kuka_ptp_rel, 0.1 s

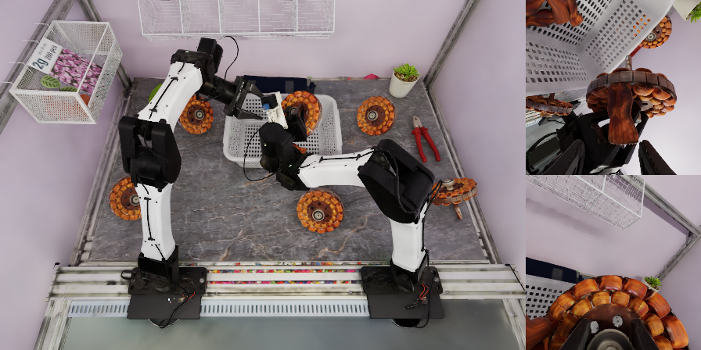R joints 54 113 67 42 74 -24, 401 -35 226, 94 -35 -2, -30 -83 47, 31. L joints -14 121 116 -69 59 -62, 403 55 234, -7 -87 -49, 66 -41 63, 44. Camera -189 42 872, 51 1 -86, 0 -100 -2

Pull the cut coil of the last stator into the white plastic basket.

R: PTP_REL {A1 -0.08, A2 -0.03, A3 -0.04, A4 -0.03, A5 0.14, A6 0.00}
R: GRIP(0.1)
L: PTP_REL {A1 -0.47, A2 -0.13, A3 -0.91, A4 1.89, A5 -0.07, A6 -1.05}
L: GRIP(43.0)
